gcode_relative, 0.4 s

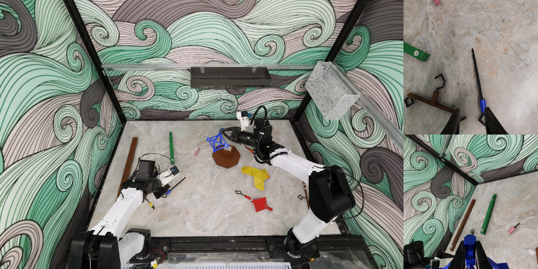R 425 -31 250, 52 83 -19, 43 -45 -78, 12. L 252 230 78, 45 -33 -83, -80 -57 -21, 31. Camera -135 75 876, 65 -1 -76, -1 -100 1

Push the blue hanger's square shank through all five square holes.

T1 G91 G1 X-0.3 Y0.6 Z-0.5 A-0.2 B0.0 C0.0 S0.0
T2 G91 G1 X-9.3 Y12.1 Z-5.1 A-1.4 B4.3 C3.3 S32.1
